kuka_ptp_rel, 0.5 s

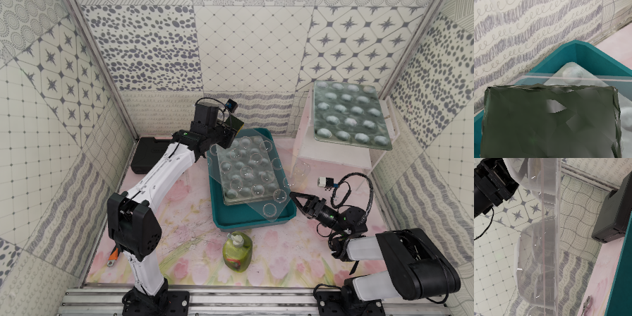R joints 9 83 11 84 -48 77, 280 -136 204, 55 83 12, 36 -10 -93, 4. L joints -24 104 102 -29 3 15, 491 82 304, 75 -40 -52, -55 -82 -17, 51. Camera -119 55 884, 64 0 -77, 0 -100 0

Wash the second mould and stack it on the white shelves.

R: PTP_REL {A1 0.27, A2 0.65, A3 -0.07, A4 1.08, A5 0.14, A6 0.43}
R: GRIP(0.0)
L: PTP_REL {A1 4.26, A2 -14.69, A3 -21.20, A4 6.15, A5 3.41, A6 2.28}
L: GRIP(46.6)
